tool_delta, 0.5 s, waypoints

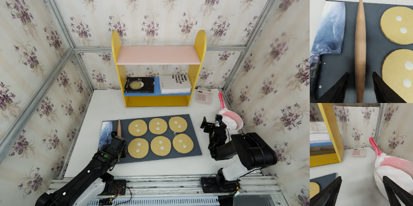R 372 756 506, 21 14 97, 98 0 -22, 90. L -215 832 342, -9 82 57, 99 -1 16, 52. Camera 874, 0 76 65, 100 -1 0

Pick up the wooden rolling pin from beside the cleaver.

R500500500 L491500506499498502501
